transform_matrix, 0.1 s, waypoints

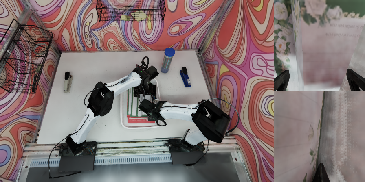R 186 -149 18, 32 -12 -94, 4 -99 14, 0. L 315 -95 46, 1 -20 -98, 0 -98 20, 91. Camera -128 -10 900, 49 -3 -87, -3 -100 1
right matrix: 0.948 0.036 0.316 0.186 0.078 -0.990 -0.121 -0.149 0.308 0.140 -0.941 0.018; gripper: 0.000
left matrix: 1.000 -0.005 0.011 0.315 -0.002 -0.980 -0.197 -0.095 0.012 0.197 -0.980 0.046; gripper: 0.091

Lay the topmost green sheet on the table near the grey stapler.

right matrix: 0.951 0.045 0.306 0.185 0.080 -0.991 -0.105 -0.147 0.299 0.125 -0.946 0.016
left matrix: 1.000 0.021 -0.001 0.311 0.020 -0.983 -0.181 -0.104 -0.004 0.181 -0.983 0.038
